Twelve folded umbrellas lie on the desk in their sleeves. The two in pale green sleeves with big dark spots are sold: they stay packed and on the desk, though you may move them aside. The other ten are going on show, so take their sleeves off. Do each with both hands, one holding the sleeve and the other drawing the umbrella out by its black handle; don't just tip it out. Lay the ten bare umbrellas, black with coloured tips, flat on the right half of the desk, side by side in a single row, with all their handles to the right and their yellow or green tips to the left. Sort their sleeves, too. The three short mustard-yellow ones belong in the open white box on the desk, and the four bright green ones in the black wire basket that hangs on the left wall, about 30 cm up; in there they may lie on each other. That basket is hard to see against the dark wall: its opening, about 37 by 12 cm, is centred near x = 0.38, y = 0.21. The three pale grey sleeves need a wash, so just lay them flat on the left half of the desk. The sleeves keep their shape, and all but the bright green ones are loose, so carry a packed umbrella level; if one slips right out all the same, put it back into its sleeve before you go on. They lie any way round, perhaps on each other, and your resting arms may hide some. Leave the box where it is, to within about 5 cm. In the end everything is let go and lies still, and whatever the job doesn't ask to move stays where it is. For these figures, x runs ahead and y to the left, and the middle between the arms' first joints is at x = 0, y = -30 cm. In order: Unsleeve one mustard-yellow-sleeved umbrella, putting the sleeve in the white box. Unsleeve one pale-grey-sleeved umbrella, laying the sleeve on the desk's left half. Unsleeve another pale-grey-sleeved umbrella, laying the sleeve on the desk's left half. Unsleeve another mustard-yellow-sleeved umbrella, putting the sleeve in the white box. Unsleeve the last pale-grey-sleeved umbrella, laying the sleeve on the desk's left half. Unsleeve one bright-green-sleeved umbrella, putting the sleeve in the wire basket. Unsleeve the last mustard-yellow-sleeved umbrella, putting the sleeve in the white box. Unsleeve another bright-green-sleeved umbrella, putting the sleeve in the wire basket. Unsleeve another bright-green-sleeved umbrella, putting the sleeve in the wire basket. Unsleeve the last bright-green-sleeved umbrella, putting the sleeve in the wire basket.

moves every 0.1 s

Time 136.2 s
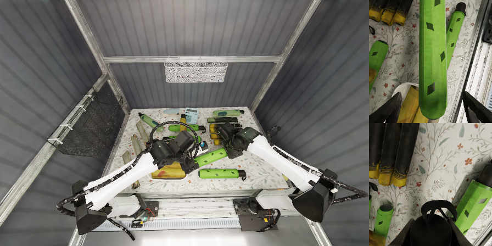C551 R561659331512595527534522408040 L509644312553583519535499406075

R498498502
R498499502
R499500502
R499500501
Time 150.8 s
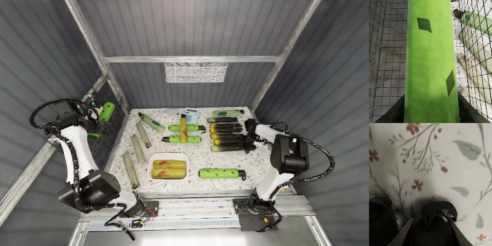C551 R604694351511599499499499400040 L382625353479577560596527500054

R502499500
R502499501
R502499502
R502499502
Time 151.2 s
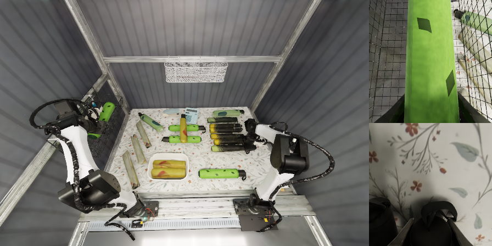C551 R604694351512599498500498400040 L382625353479577560596527500054

R501499502
R500499502
hold
R500499502501500500514 L500500499499500500514
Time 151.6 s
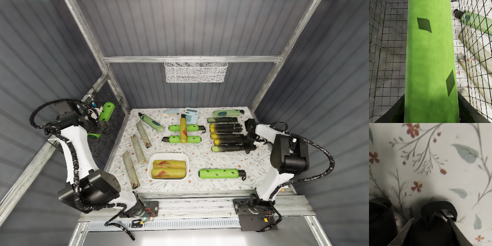C551 R605694351513599498500498400040 L382625353479577560596527500054

R500500502501500500511 L500500499499500500509
R500500502501501500510 L500500500499500500508
R492500504503502505500 L503501500
R489501504503502507500 L503501501
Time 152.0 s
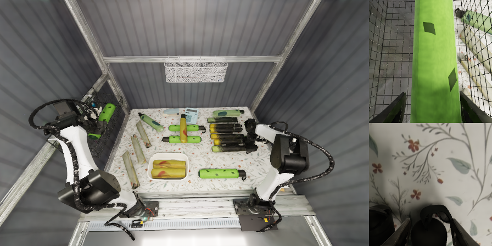C551 R607693350519598497502496400050 L381625352478577560596527501063

R489501504503502507500
R489501504503501507500
R491498504503501506500 L504492498
R493495503502501504500 L506485497501500499500
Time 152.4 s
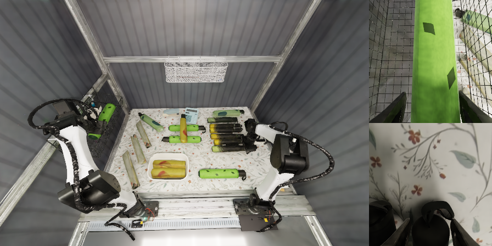C551 R606694351515599498502497400050 L382623352478577560596528500062

R496491502502501502500 L510473495
R498488502 L513467493502501499500
R499486502 L513468493
R499482502 L520475493501501497500
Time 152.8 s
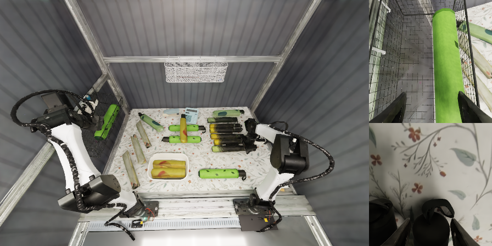C551 R605693351514599497501497400050 L385611350477573564595530500062

R499479502 L526483493499502495500
R499477501 L530486494499503494500
R498473500 L536491495499504494500
R498470499 L540498496499504494500
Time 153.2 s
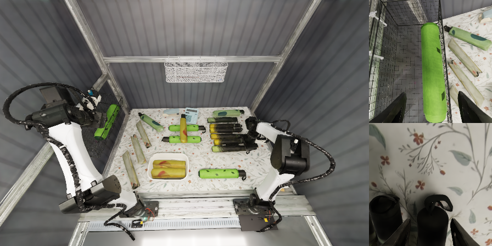C551 R605689351514599498501497400050 L396604348483573566596527495062

R498469499 L544504496498505494500
R496469498 L544504495498504495500
R493470496502500501500 L541505496498503495500
R491471494 L539507497498502496500
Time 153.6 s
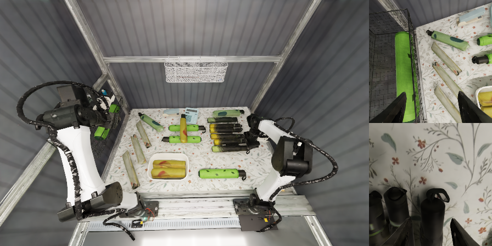C551 R605682351514599498501498400050 L413603347493574567596522485062

R487472493502499502500 L536513500497500496500
R484473493502498502500 L535518502497498496500
R483475493503498502500 L533520505498496497500
R482477492503498502500 L529522509499494497500
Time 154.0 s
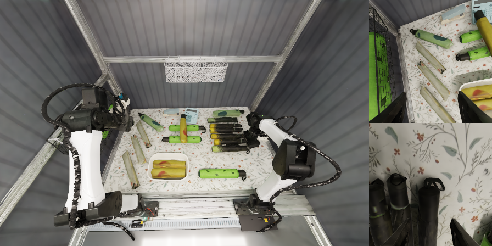C551 R601677350513599500503499400050 L429608346500578563596517479062

R481478492504498502500 L526522514501491498500
R480480492504497502500 L524523517502490498500
R480482491503497502500 L524523518502489498500
R480484489502497502500 L524522519503489498500
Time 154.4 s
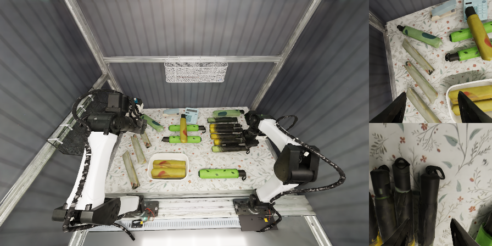C551 R596672349512599504507503400050 L441617348502580559597513479062

R480486487502498503500 L524521519503489498500
R480487487502498503500 L525523520503489498500
R480486487502498503500 L525524520503489498500
R479487487502498502500 L526526521503489498500
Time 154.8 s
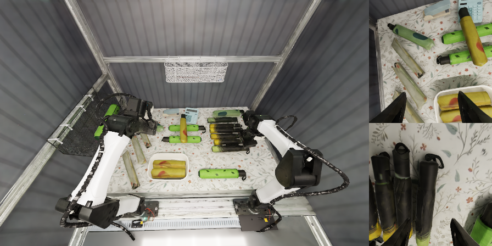C551 R591669347510599506510505401050 L452624350502581559598510483062

R479487487502497502504 L527529522502489498504
R480487486502497502500 L528530523501489498500
R481487487502498503500 L528530523501489498500
R481487487502498503500 L528530522501489498500
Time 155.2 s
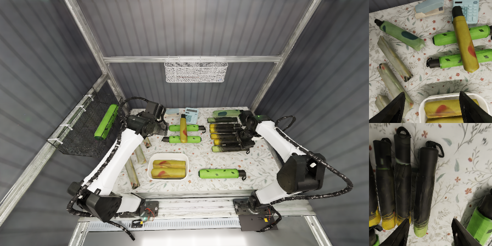C551 R585666345508599509513508401053 L464632354502582557599507487066

R481488487502498503500 L528531520501489498500
R481488487501498502500 L529531519502490498500
R481488486501498502500 L529532519502490498500
R481487487502498502500 L529533519501490498500
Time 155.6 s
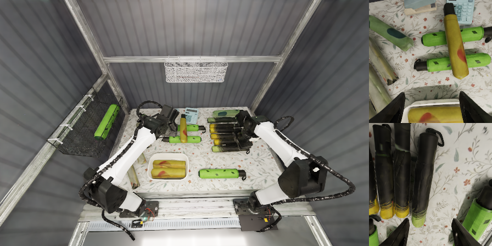C551 R579663342507599510516509402053 L475640356502583556600504491066

R481486488502498503500 L529532520501490498500
R482485488503498503500 L529533519501491498500
R482485488503498503500 L529532519502491498500
R482485490503498503500 L527528519503492498500
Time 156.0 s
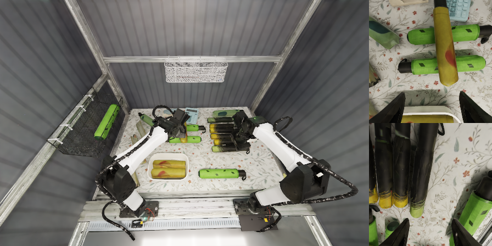C551 R573661340505599512520511403053 L486651359502585553600501495066

R486487492503498503500 L519521517504493499500
R489487493502499502500 L513518516504494500500
R490487494503499502500 L510516515505494500500
R490486495503499502500 L508517514505495501500
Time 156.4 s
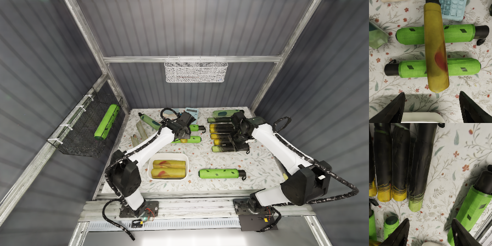C551 R570660338504599512521511403053 L492656361502584554600499497066

R491487495503499502500 L506519512504495502500
R492487496503500502500 L504520510503496502500
R493488496503500502500 L502521508502496503500
R494488497503500502500 L500521507501496503500
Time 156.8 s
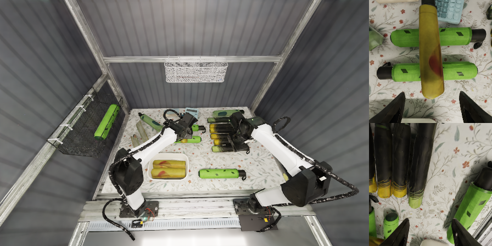C551 R568659337503599513522512403053 L495658362503583555600498498066

R494488497503499502500 L499521507501496503500
R494488497503499502500 L500521507501496503500
R494489497503499502500 L499521506501496504500
R495490497503500502500 L498519506501497504500
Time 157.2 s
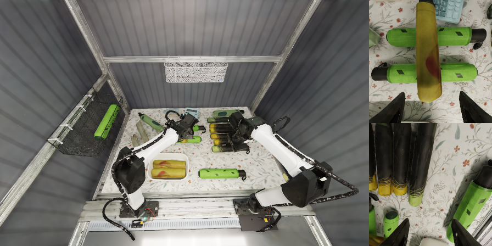C551 R567658337503599513523512403054 L496660363503583555600497498066

R496490497503500502500 L496516505501497504500
R497490498503500502500 L495514505501497504500
R497490498503500502500 L494514504501497504500
R497491498502500502500 L494514504501497504500
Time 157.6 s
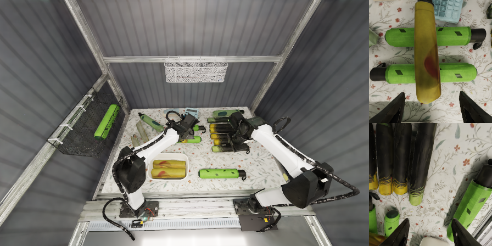C551 R567657337503599514522513403054 L497661363503583556600497498066

R497492498 L494514504501497504500
R498495499 L495512504500497504500
L496507503500498502500
L498502502
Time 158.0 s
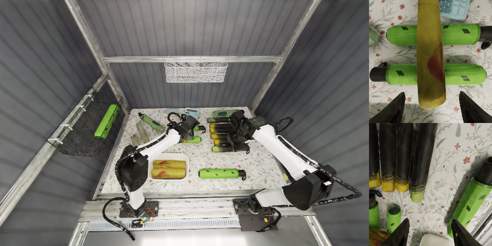C551 R566656336501599515522515404054 L495665364499583555600501500066

L499498501
L500498500
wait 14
L499506505
L497513510499499500500
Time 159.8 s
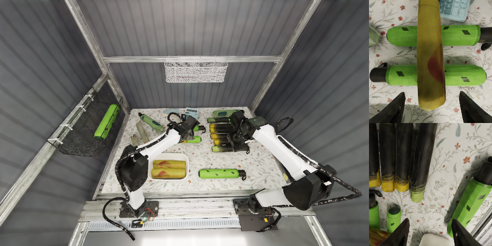C551 R566655336501599515522515404054 L495665364499583556600501501066

L497524519
L497535527
L498538527
L500535523
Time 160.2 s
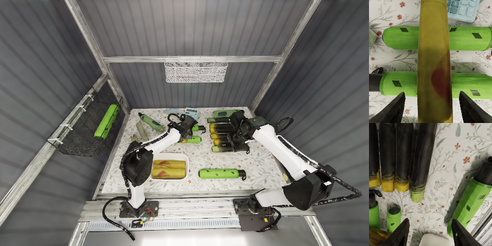C551 R566655336501599515522515404054 L494672370497584555600501503066

L502527519
L503519517
L501517514
L500514510500501500489
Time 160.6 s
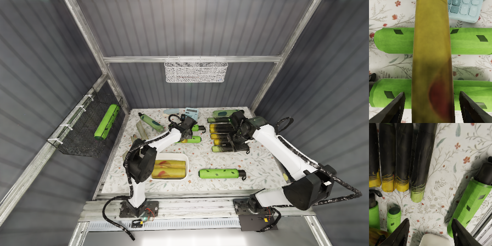C551 R566655336501599515522515404054 L494676373498583555600500503064

L500512508499500500489
L500512506499500501493
L500512506
L500510506
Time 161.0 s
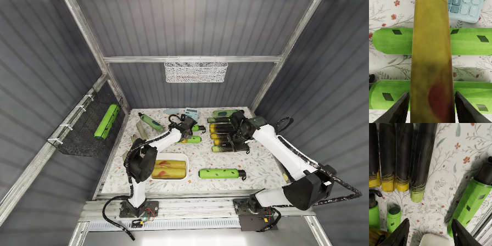C551 R566655336501599515522515404054 L494677373498583555600500503055

L500509506
L500506506500500500460
L500501506501500500460
L500497505501500500460
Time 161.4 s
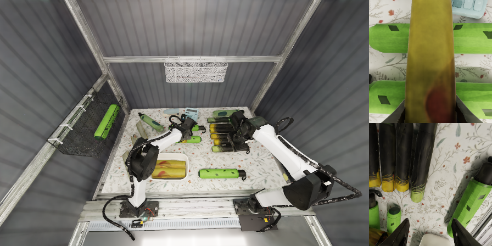C551 R566655336501599515522515404054 L494680373498584554600501503042

L500497505501500500460
L500497504501500500460
L500498502501500500460
R499500500 L500489501
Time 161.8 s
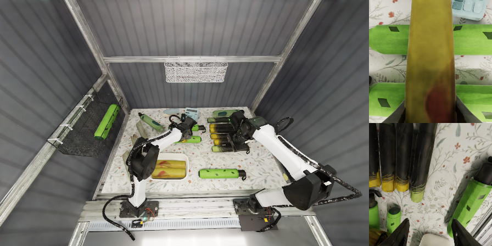C551 R566655336501599515522515404054 L494679374498584554600501503042

R497499499501499500500 L500480501
R497498499 L500466501
R497498498 L501452503503500499490
R498497499 L502442505506500498490
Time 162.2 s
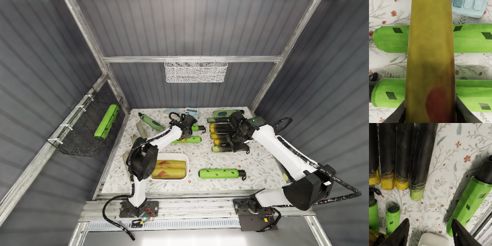C551 R565655336501599515524515404054 L494675374497586550600503502042

R497497499501500501505 L504438497507504498490
R497496498501500501505 L504437487507509498490
R497496497 L504440482507510497490
R495495497 L508444474508516496490
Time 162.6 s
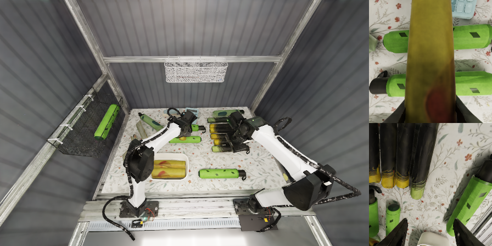C551 R564655336500599516525515404058 L493667371499587549600504495042

R494494496501500501500 L512452468509521495490
R493493494501499501500 L514465460508526495490
R492493493 L518473458507528495490
R491492492501499501500 L520475461508529494490
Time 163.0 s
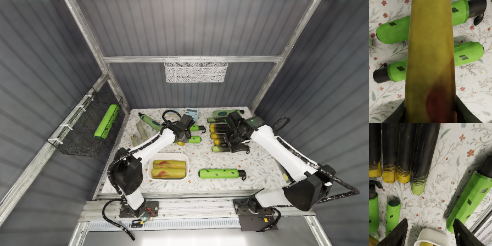C551 R561653335499599517527517405058 L494664357510589545596504472042

R490490492502499502500 L522473464509529492490
R489490491 L523470465510529491490
R489488490502500502500 L524469465511529490490
R488487490502499502500 L525470465510530489490
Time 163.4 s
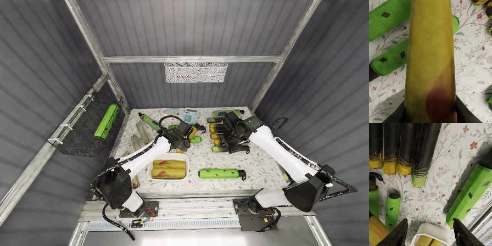C551 R556652334497598518530518406058 L496663344522589539585502447042

R489488490502499502500 L524473463509530489490
R489487490 L524475462508530490490
R489487490502500502500 L524476461508530490490
R494489492 L521476473508523490490
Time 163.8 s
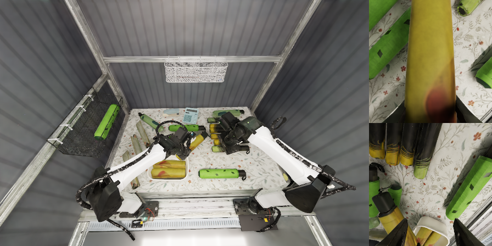C551 R551649332495598520532520407058 L499663332534589532568501427042

R496492493501500501500 L520476474507521489490
R497492493 L519478475507520490490
R495491493501500501500 L517479474506519490490
R498493495 L516479480506515490490
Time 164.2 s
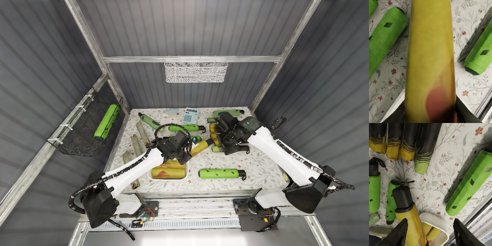C551 R548647330494598520533521408058 L501662325539588527555501416042

R499495496 L516479481505514490490
R500495496501501501500 L514480482504513490490
R499495496 L514480482504512490490
R499495496 L513481482504511490490
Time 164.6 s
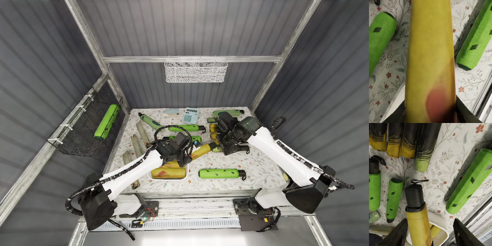C551 R547646330493598521533522408058 L502662322542588523547501412042

R499495496 L513481482503511491490
R499495496 L513481483503511491490
R500495496501500500500 L513481484503510490490
R500496497 L512480485503509490490
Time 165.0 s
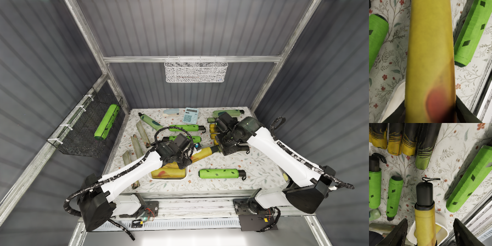C551 R546646329492597521534522409058 L503662319544588520541500409042

R502496497 L512480487503508490490
R503497498 L512480489503506490490
R503498498 L511481491503505490490
R503498498 L511481491503504490490
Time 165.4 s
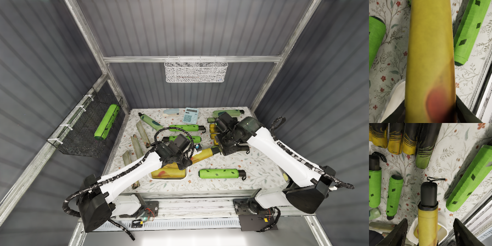C551 R545645329492597521534523409058 L503662318544588519539500408043

R503498498 L511481492503504490490
R503498499 L511481492503504490490
R503498499 L511482494503504491490
R503498500 L509487498502502493490
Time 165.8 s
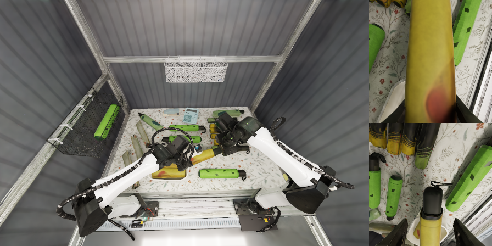C551 R546645329492598521534522409058 L504658315550585519536500407043

R502498500 L507494501501501496490
R502498500 L504499503
L502500502
L501501502
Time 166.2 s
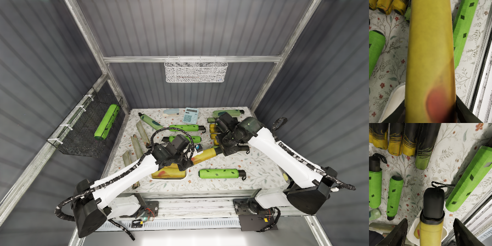C551 R546645329493597522534523409058 L505657316552583519535499406043

hold
hold
hold
hold
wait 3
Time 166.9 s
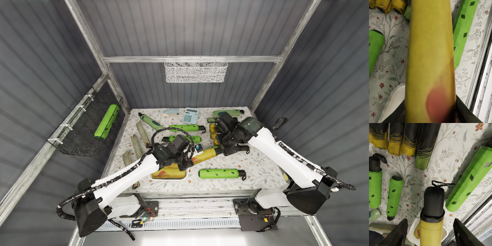C551 R546645329493597522534523409058 L506657316552583519535499406043

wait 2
R498508500500501502500
R497515500499502503500
R494529501499502503500
R490538503498502504500
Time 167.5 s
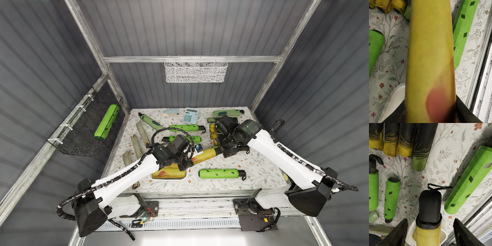C551 R547650328493598521533522408058 L506657316552583519535499406043

R488535505499502504500
R487526507500501505500
R488516507501501505500
R490514505500500504500
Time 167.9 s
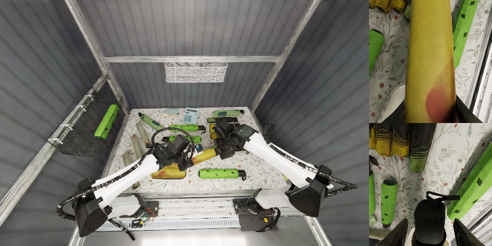C551 R545656329492597522531523408058 L506658316552583519535499406043

R492511503499500503486 L500498501
R494509501499500502486 L500498501
R495508500498500502492 L500498501
R496508499
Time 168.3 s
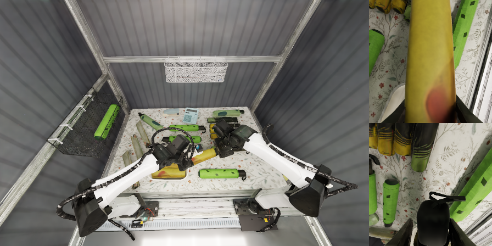C551 R544657330491597523531525408045 L506657316552583519535499406043

R497509498
R496509498
R497508498497500500460
R497505499498500500460
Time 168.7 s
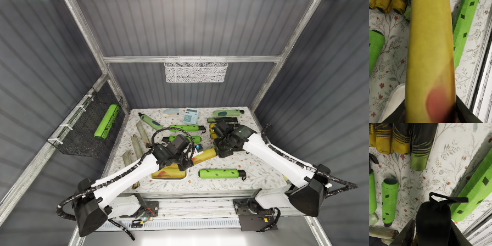C551 R544658330489597522531524408039 L506657316552583519535499406043

R499504499498500500461
R500503499499501500461
R501502499499501499462
R506502501 L500499500
R513502504 L498499500
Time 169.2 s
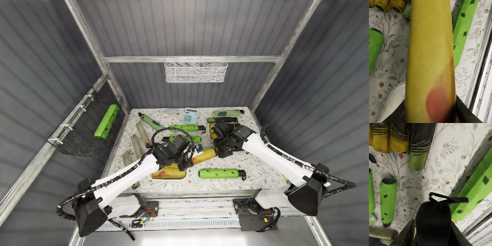C551 R543659330489597521531523408039 L505658315551584518535499406043

R524502508 L494498498
R536502512 L490498497
R547500515 L484499494
R553498517503500496490 L478500491
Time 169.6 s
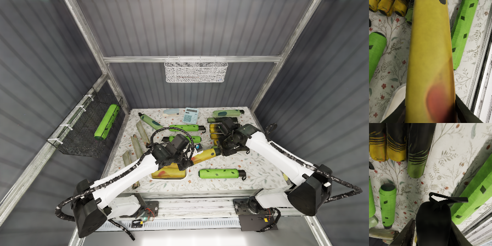C551 R550661333485597517529521407039 L505656316553582520534501406043

R546496515504499495490 L477503489
R547497514504499494490 L474507487497499502490
R549497514504499494490 L471512486496499503490
R545497512504499494490 L472514485495499504490
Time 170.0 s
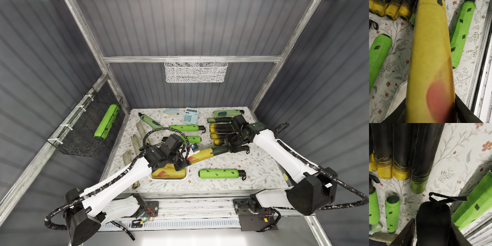C551 R562661337485597517528521406039 L501653315557579523535502406043

R546495513504498494490 L470516484495500506490
R547495514504498494490 L468518483494499507490
R543495513504498494490 L468520483494499507490
R543496514503497494490 L466522481493499508490
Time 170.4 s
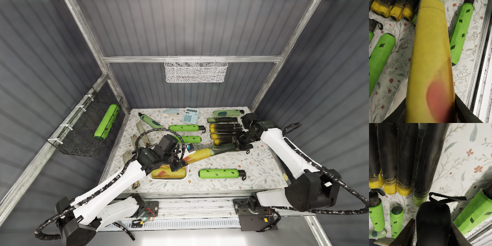C551 R575662340486597518525521406039 L497651314559577524535503406043

R544495516504495495490 L464523480493500509490
R538492515504494495490 L468524481492500509490
R532492512503496496490 L459528479491503510490
R525492510502498498490 L450536476488506512490
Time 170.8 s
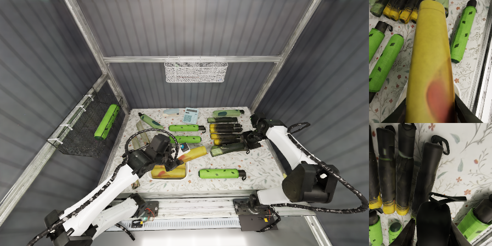C551 R588665343492599515525517404038 L490647316560574530537507407043

R521493508502500500490 L446540473486507513490
R521498503499504499490 L447542474485514514490
R519502499497507498490 L449543476484520514490
R513501497497506499490 L457541476483520513490
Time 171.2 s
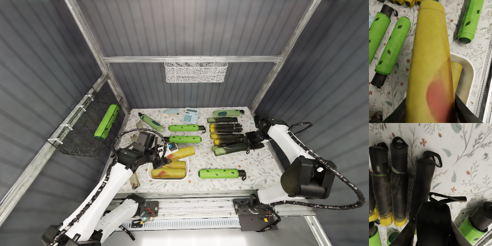C551 R595668343495599511520511403038 L474651319554579528533510406043

R514507494495510499490 L461534476484523511490
R515513490493513499490 L463528476485526509490
R512511490494511500490 L470523474486522507490
R510516491494510500490 L475530472485522506490
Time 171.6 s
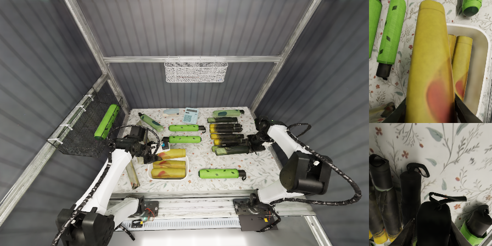C551 R599674340498600502509502400038 L463656323550585519517512402043

R510519494496509500490 L479535470484523506490
R507525497498507500490 L489541470483518505490
R506526499499505500490 L500544469483513504490
R503516503502503500490 L505536465485509503490
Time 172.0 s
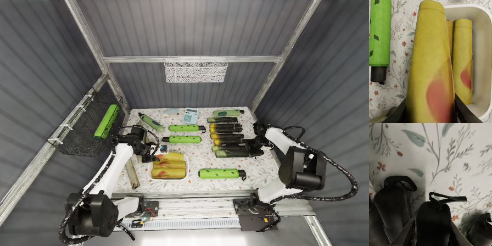C551 R601684336498600495502495400038 L461662324548587512501513401043

R502511507504502500490 L506538464484505502490
R501509508504501501490 L504537466483502501490
R501510506503500501490 L504537466483501501490
R501507505 L503533466482500501490
